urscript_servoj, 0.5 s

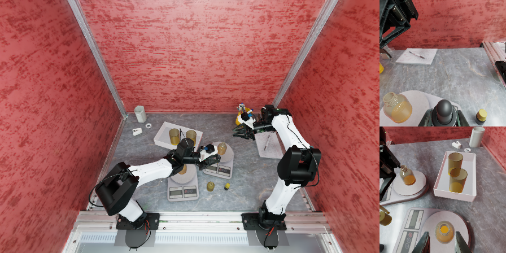R joints -5 107 99 -79 -63 -86, 365 -182 241, 10 88 -47, 99 -11 0, 25. L joints -45 89 48 23 37 16, 236 -78 198, 11 -96 -25, -99 -9 -9, 22. Camera -129 55 872, 65 0 -76, 0 -100 0
servoj([-0.0796, 1.8688, 1.7340, -1.3805, -1.0908, -1.4995]) # right
rq_move(185) # right
servoj([-0.7819, 1.5527, 0.8416, 0.4076, 0.6467, 0.2759]) # left
rq_move(192) # left

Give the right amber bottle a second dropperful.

servoj([-0.0881, 1.8968, 1.7499, -1.4000, -1.1010, -1.5303]) # right
servoj([-0.9345, 1.3365, 0.5339, 0.5669, 0.4164, 0.1653]) # left
rq_move(229) # left
